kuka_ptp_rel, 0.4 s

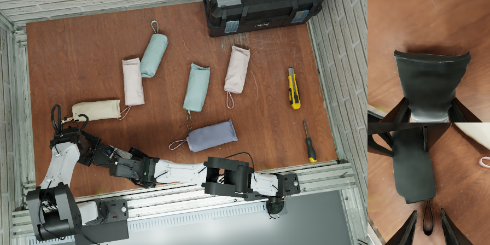R joints 75 126 87 -22 13 20, 167 189 28, 32 41 -86, 78 -63 -1, 46. L joints 2 87 41 -44 0 -58, 219 312 20, -1 0 -100, 87 -50 0, 54. Camera 67 4 1193, 17 -3 -98, -15 -99 1

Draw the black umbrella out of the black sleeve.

R: PTP_REL {A1 0.04, A2 0.01, A3 -0.16, A4 0.12, A5 0.02, A6 0.02}
R: GRIP(44.8)
L: GRIP(43.5)
